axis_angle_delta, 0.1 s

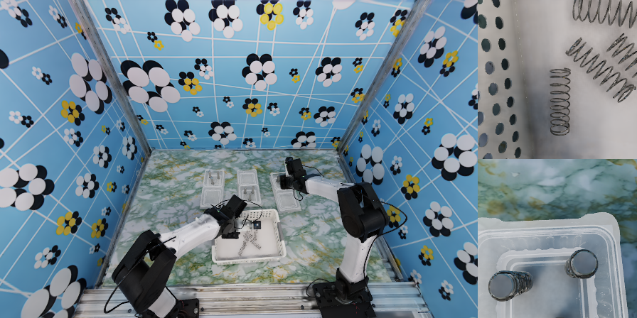R 475 -219 55, 60 -2 -80, -3 -100 0, 15. L 266 58 68, 31 -24 -92, -93 11 -35, 25. Camera -74 84 878, 66 -7 -75, -10 -99 1

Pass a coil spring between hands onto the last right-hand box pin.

right position: 0.0 0.0 0.0; rotation: -0.81 0.18 -0.55 0.1; gripper: 3.0
left position: 0.6 -0.8 -0.9; gripper: 2.4
